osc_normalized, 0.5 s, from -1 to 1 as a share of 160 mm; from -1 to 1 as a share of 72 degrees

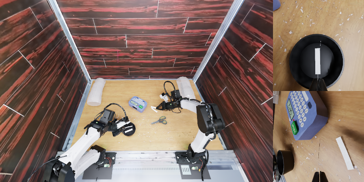R 343 -118 75, 14 78 -61, 25 -62 -74, 0. L 169 155 92, 20 -57 -79, -93 -36 2, 0. Camera -127 58 876, 63 0 -77, -1 -100 -1

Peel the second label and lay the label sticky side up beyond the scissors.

[0.058, -0.124, -0.224, 0.014, 0.086, -0.125, 1.00, 0.004, 0.000, 0.000, 0.000, 0.001, -0.002, 1.00]
